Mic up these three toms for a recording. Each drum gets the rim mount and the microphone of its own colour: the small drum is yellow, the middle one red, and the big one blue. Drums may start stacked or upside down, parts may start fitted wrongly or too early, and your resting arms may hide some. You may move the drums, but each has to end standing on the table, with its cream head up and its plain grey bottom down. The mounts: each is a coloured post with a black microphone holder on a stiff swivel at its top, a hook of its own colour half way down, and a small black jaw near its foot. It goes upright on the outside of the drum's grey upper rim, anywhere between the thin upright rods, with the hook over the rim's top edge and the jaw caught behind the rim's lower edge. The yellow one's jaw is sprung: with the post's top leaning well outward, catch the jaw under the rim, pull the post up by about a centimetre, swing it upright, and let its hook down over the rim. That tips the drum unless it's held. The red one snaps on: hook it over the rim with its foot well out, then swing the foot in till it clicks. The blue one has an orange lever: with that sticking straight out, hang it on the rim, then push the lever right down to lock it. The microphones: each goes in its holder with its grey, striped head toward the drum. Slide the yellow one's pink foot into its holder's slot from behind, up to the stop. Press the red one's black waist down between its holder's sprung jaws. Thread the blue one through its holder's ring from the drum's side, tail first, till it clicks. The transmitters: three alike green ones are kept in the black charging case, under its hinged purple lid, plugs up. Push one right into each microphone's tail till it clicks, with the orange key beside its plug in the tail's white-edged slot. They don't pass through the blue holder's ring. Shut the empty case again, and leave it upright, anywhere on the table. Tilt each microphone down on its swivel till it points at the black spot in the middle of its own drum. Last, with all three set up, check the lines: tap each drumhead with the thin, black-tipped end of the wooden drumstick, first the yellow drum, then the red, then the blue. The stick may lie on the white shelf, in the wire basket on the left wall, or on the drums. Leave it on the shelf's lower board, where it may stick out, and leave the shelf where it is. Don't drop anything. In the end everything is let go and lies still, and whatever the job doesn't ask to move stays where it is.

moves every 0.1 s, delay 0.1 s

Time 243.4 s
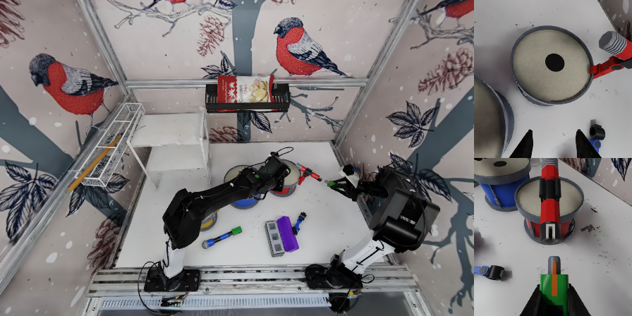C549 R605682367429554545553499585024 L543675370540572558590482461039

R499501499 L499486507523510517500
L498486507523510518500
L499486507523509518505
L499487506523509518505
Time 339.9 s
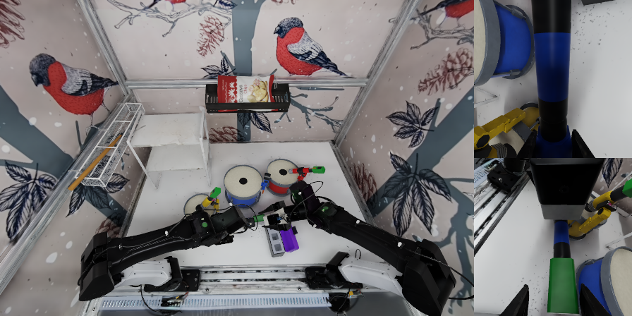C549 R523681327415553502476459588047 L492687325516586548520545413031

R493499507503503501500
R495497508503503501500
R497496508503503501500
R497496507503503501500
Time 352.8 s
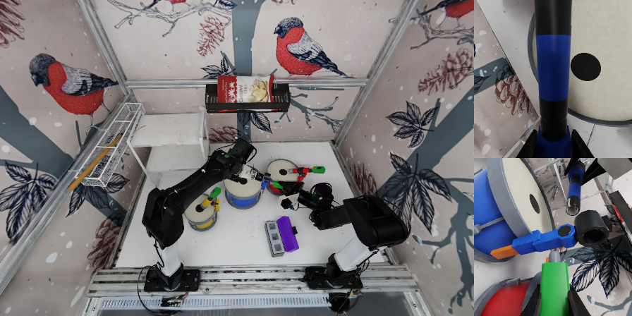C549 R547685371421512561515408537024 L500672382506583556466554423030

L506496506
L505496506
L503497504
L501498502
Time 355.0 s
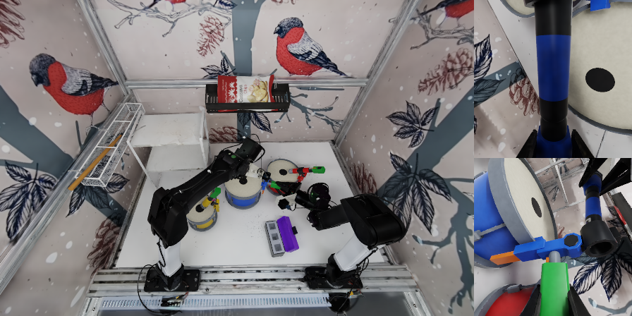C549 R544685371421512560514408537024 L507668382507579561464559428030

L501508496496499491490
L502513496495499487490
L504516494494499483490
L501512493495500486490
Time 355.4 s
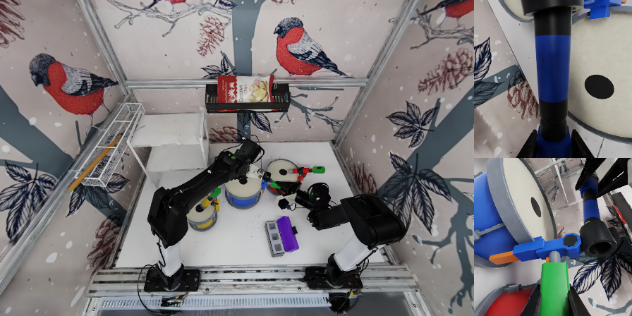C549 R544685371421512561514408537024 L509671383513579559469560426030

L502510492495500487490
L503509491495501488490
L502508491495500488490
L503507490495500490490
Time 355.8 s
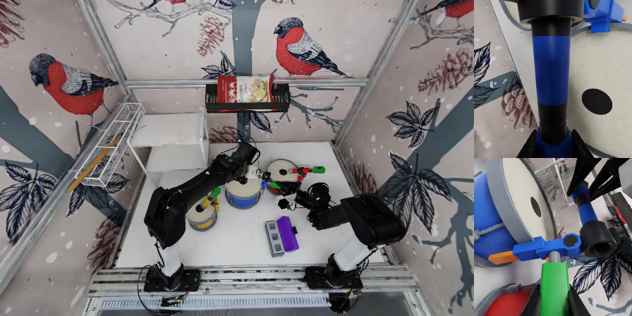C549 R544685371421512561514408537024 L509674383520579558475561425030

L505506490495501491490
L507505489496501492490
L507505490496501492490
L506504490496501493490
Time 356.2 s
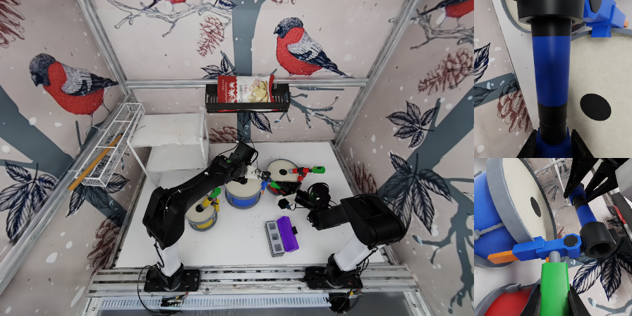C549 R544685371421512561515408537024 L510676383522579557478561424030

L506503490496502494490
L505502490497502494490
L505502490497502494490
L505502490497502494490
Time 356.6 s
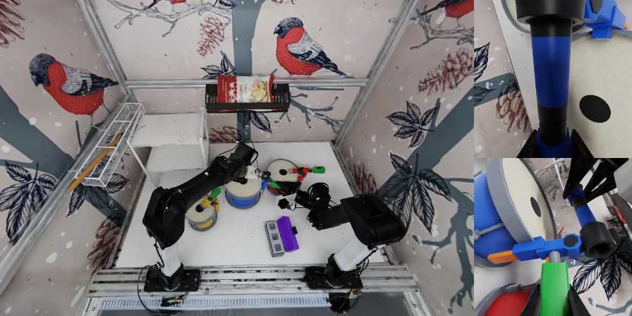C549 R545685371421512561515408537024 L510676383522579557479561424030

L505501489497502495490
L505500490497502496490
L505500491497503496490
L505500492497503497490
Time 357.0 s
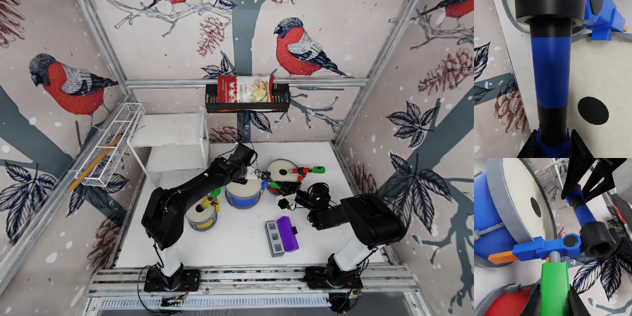C549 R544685371421512561514408537024 L510676382524579557481561423030

L505499492497503498490
L505500494498502499490
L503501495498502500473
L503501495498502500473
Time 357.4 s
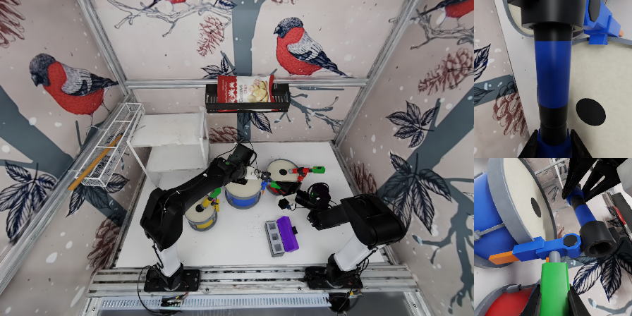C549 R544685371421512560514408537024 L510676382526579556482561423028

L506500494496502502473
L508500493493501504490
L509500494494501504490
L512500499497500502490
L514501501501499500490
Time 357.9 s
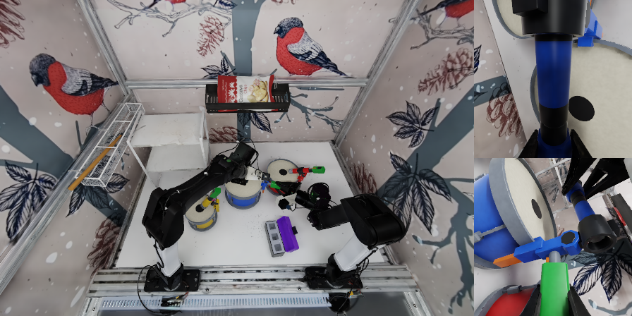C549 R544685371421512560514408537024 L510676379524583551480555419028

L516500503503499500490
L518500504504500500490
L520500504505500499490
L523500504506501499490
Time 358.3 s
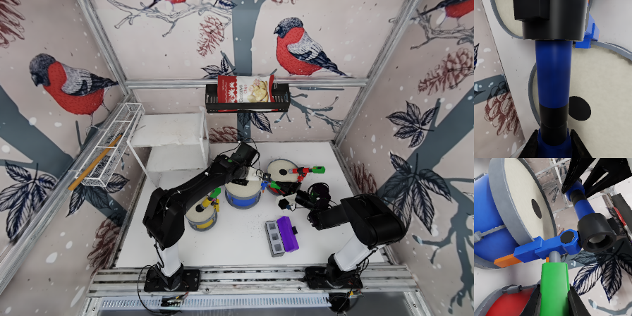C549 R544685371421512560514408537024 L511676378522583551481555419028

L525500504508501498490
L526501504508502498490
L525501505509501497490
L517502510509499498490
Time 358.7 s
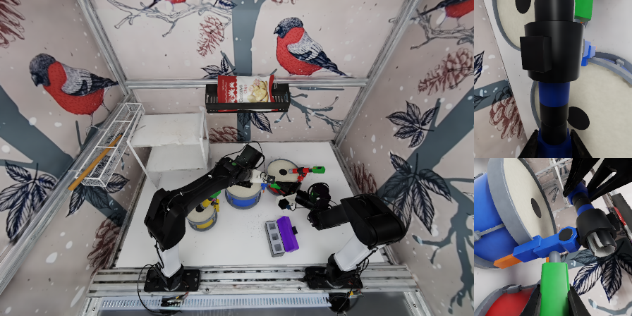C549 R544685371421512560514408537024 L516675376525581553479558421028

L514502511509497498490
L515502509509498498490
L516502508509498498490
L518502506509498497490
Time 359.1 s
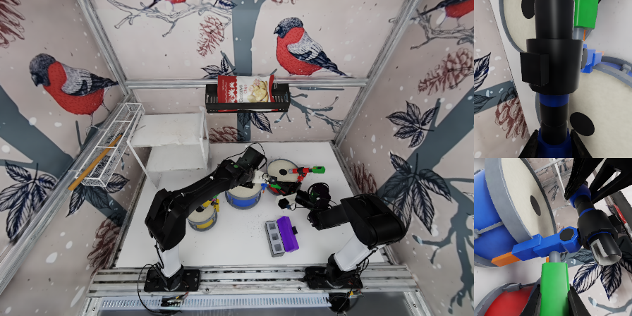C549 R545685371422512561515408537024 L517675377525579556480561424028

R498499499 L519502505509498497490
R498499499 L518502504508499497490
R498499498 L517502504508499498490
R497499498 L518502503507499498490
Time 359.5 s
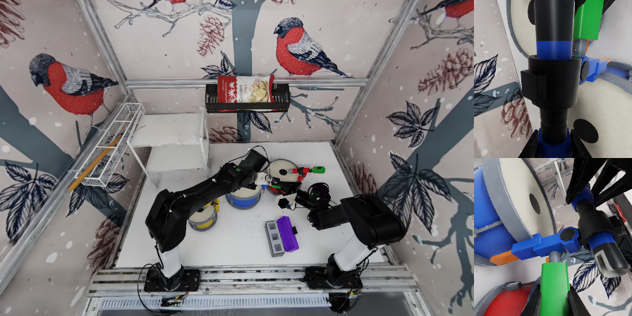C549 R545685372422512562515408537024 L520675377526576560481565427028

R497499498 L519502503508498498490
R497499498 L516502505508498498490
R498499498 L513502509508497497490
R498499498 L511502511509495498490
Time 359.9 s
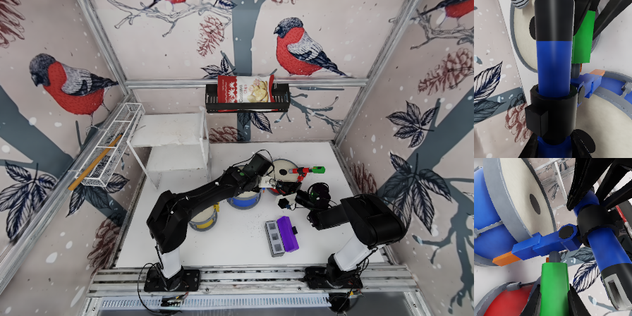C549 R545685372422512562515408537024 L525675374528573562480568429028

R498499498 L512502510509495498490
R497498498 L513502509509496498490
R497498498 L513502509508497497490
R497498498 L512502508506497497490
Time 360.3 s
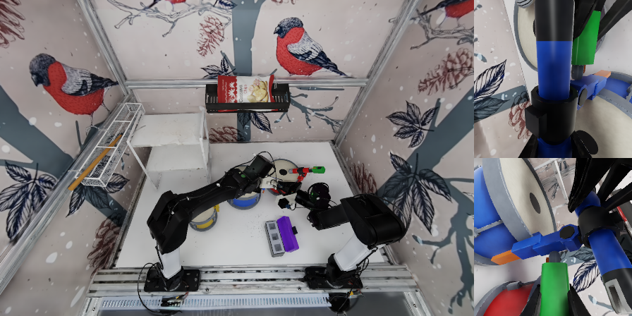C549 R545685372422512562515408537024 L526675374528571565480571432028

R498498498 L505502513505496498490
R498498498 L500503516505496498490
R498499498 L500503516505496498490
R498498498 L500503516505496498490
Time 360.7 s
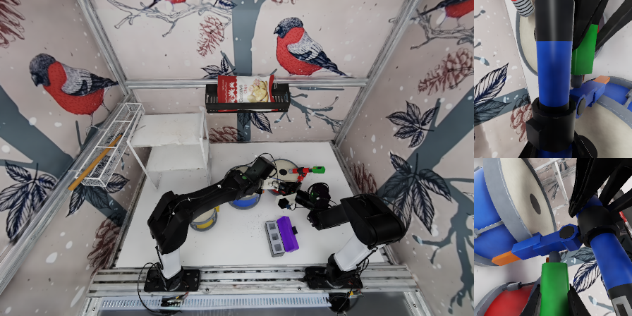C549 R545685372422512562515408537024 L527675374529570565481571433028

R498498498 L500503515505496499490
R498498498 L500503514504496499490
R498498498 L500502513504496499490
R498498498 L500502512504496500490
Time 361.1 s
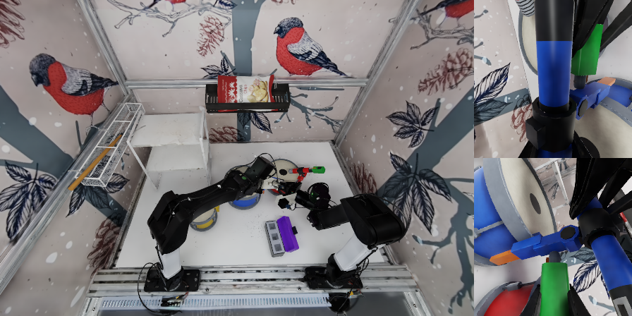C549 R545685372422512562515408537024 L527675375529569567482572433028

R498498498 L499502510503497500490
R498498498 L498502506502498501490
R498499498 L497503503
R498499498 L497503501
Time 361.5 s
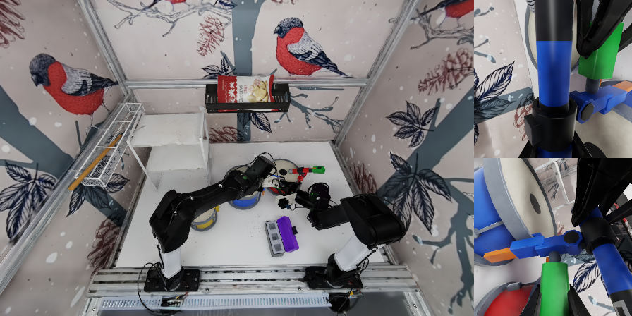C549 R545685372422512561515408537024 L528675378529566569484575435028

R498499499 L497503500
R498499499 L497503500
R498499499 L497503500
R499499499 L497502500
R499499499 L497502500
L498503500
L498503499
L498502499
L498502499
L498502499
L498502499
L498502499
L498502499
L499502499
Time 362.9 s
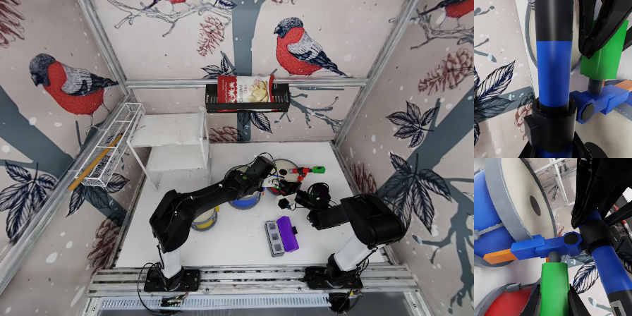C549 R545685371421512561514408537024 L528675378528566570484575436028

L498502499
L499502499
R509499497 L499502499
R517498494 L499502499
R528497490 L499502499
R539498490499503500490 L499502499
R546503491497506499490 L498502499502500500490
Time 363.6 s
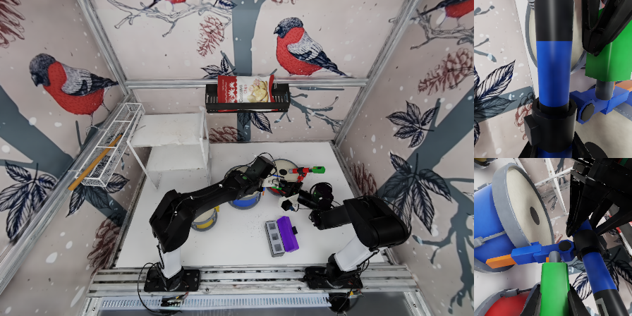C549 R548681368417508555514407534024 L528675378528566570484575436028

R546509491495507498490 L498502498505500499490
R539508491489507497490 L497502497509500497490
R533506492484508497490 L495501495511500496490
R525503495478508497490 L495501495510501497490
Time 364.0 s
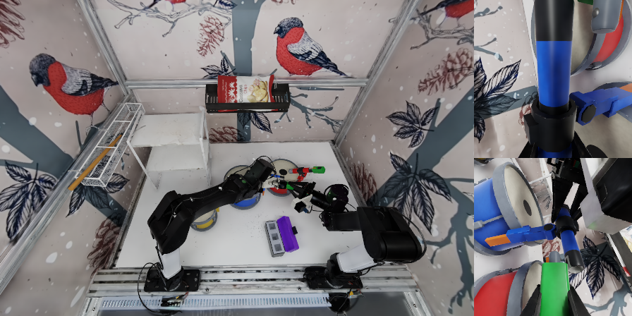C549 R557676364417507555513406532024 L527675378530558575488581442027

R520506500475509498490 L496501495508501499490
R518512503473510498490 L497502496505501501490
R518521503473511498490 L497502496503501501490
R516524503476511497490 L497502496
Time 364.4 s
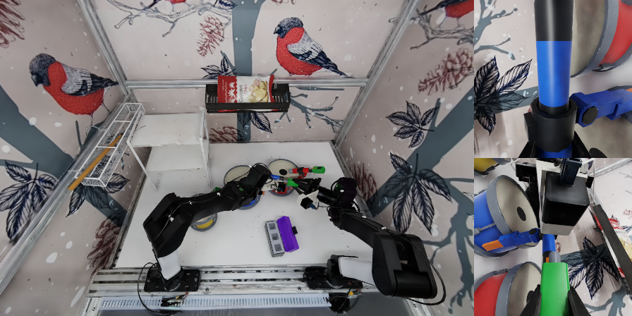C549 R558669363416513553512410541024 L527674378532551580490586449027

R514521504481511497490 L496502495
R513517505485511497490 L496502494499502503490
R513514507488512497490 L496502494499502503490
R512511508489512497490 L496502495499502502490
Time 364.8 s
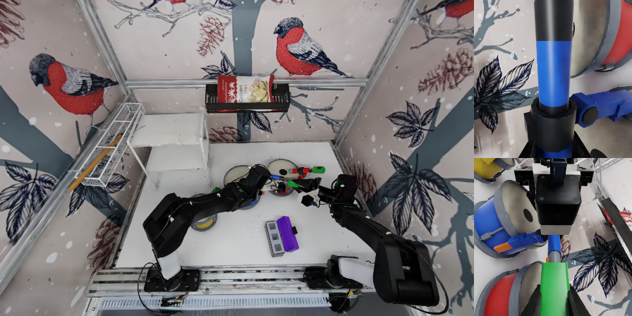C549 R559669363416518551512413549024 L527674377532550580490586450027

R512511509490512497490 L497502496
R514512509490512497490 L498503498
R515515509491512497490 L498502499
R515516508491512497490 L498502500
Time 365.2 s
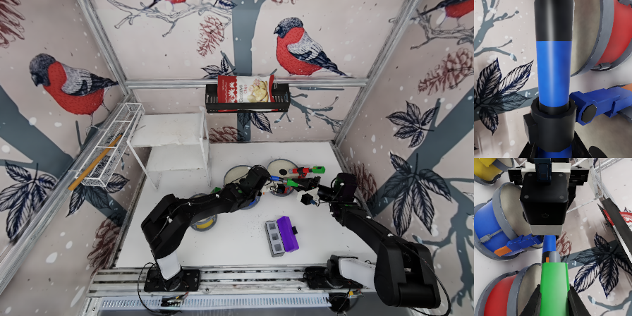C549 R558668363416519551511414550024 L527674376533551580489586450027

R515515508491512497490 L498502500
R515515508491512497490 L499502500
R514514507492511497490 L499502500
R512512506494509498490
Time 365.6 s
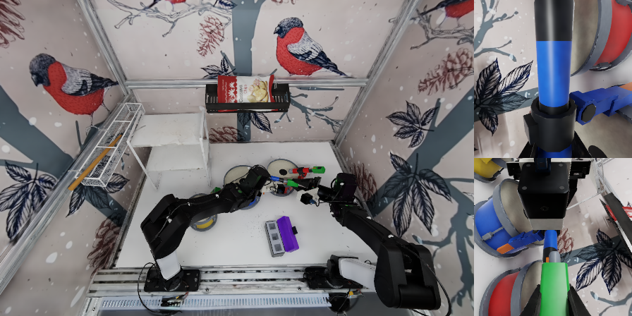C549 R559670364418522554512416553024 L527675376533551580488586450027

R509509505496506498490
R506506503498504499490
R503504501
hold
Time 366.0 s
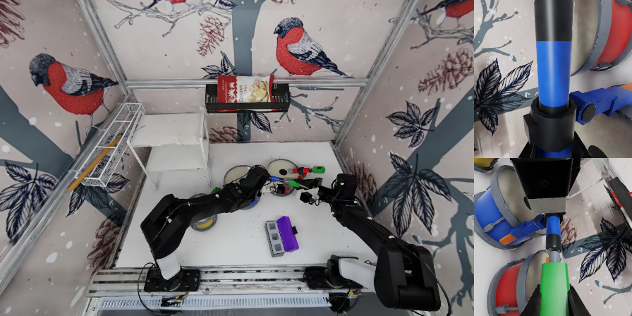C549 R561672365422525557514418555024 L527675376533551579488586450028

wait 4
R498501500
R497502500500498500490
R496502501
R496502502499498500490
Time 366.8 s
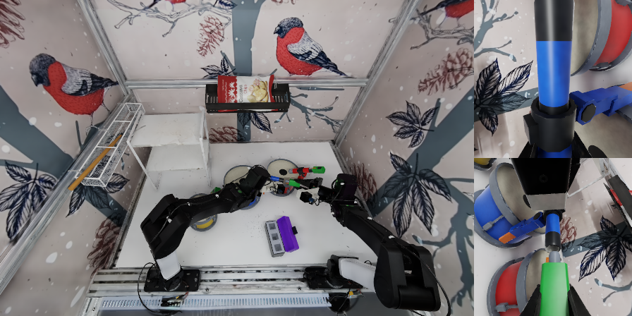C549 R561672365422525558514418555024 L527675376533551579488586450028

R496501501
R497500501
R497499501
R497499501
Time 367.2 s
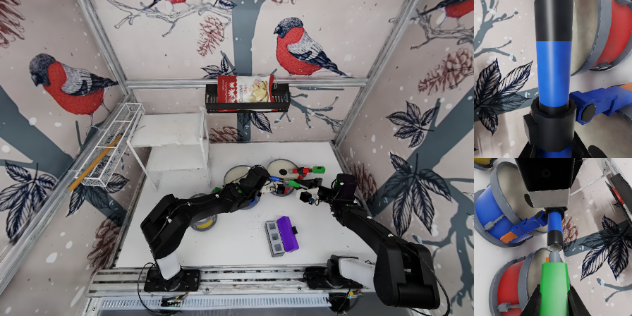C549 R561673365422526557514419556024 L527675376533551579488586450028

R497499501
R498498501
R498498501
R498497501
R498496501
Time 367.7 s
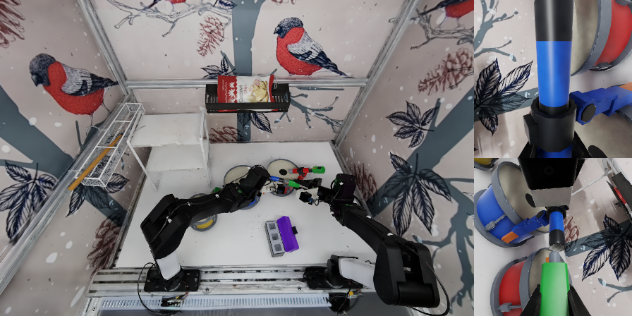C549 R561674365422526557514419557024 L527675376533551579488586450028

R499496501
R500497501
hold
hold
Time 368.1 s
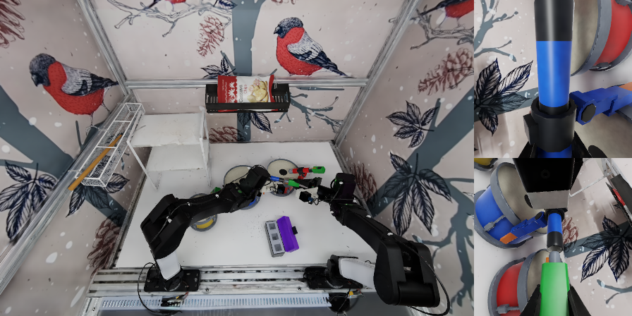C549 R561673366422526557514418556024 L527675376533551579488586450028

hold
R498499500
R496498500500498500490
R494498501
R493498502500497500490
R493501502499497500490
R492501502499497500490
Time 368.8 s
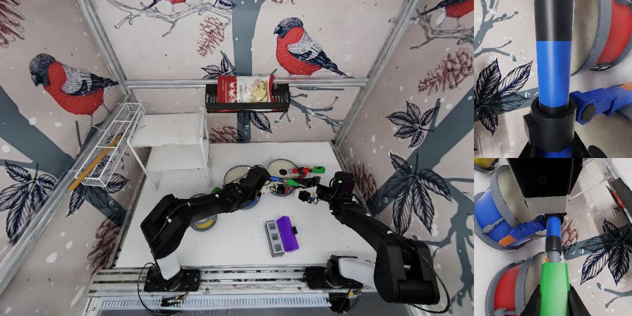C549 R559673366420526555512418556024 L527675376533551579488586450028

R494500501
R497499500
R498499500
R498499500
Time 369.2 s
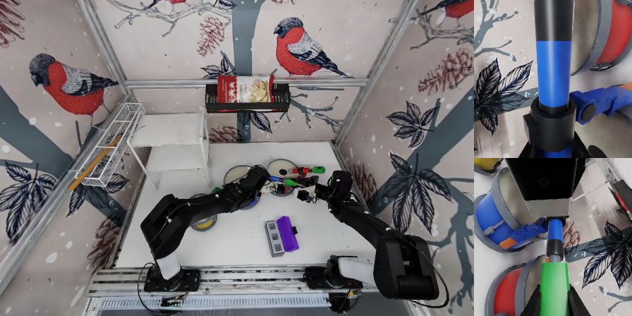C549 R558673367420526553511419557024 L527675376533551580488586450028

R498499500
R498499500
R498499500
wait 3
R497499501
R494499502
R492499502 L503501499
R492500502 L505502499
R491500502 L507502498
